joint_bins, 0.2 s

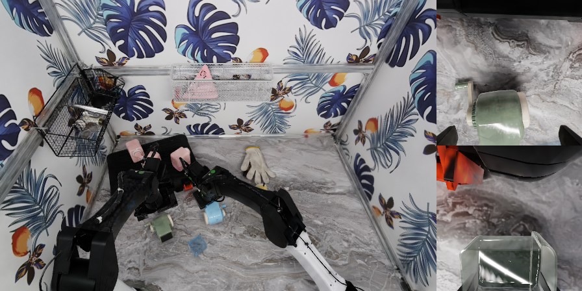R joints 48 146 129 -57 6 14, 386 96 15, 25 13 -96, 54 -84 3, 54. L joints -10 90 66 -57 -1 -32, 302 259 99, 15 0 -99, 38 -92 5, 90. Camera -96 56 872, 67 -1 -74, -2 -100 0

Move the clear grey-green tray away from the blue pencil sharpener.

128 128 128 128 128 128 35 127 128 126 127 129 123 248
